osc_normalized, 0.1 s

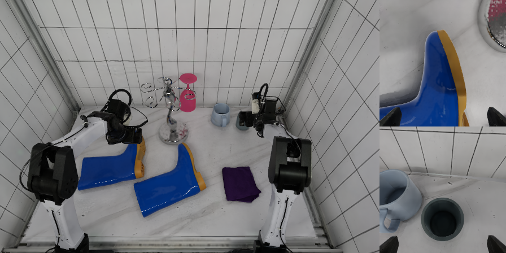R 581 -345 132, 81 9 -57, 11 -99 0, 92. L 446 203 115, 35 -14 -93, -8 -99 12, 92. Camera -136 -57 886, 65 0 -76, 0 -100 0

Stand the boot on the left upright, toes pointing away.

[0.013, 0.002, -0.008, 0.000, 0.000, 0.000, -1.00, 0.000, 0.000, 0.000, 0.000, 0.000, 0.000, -0.99]
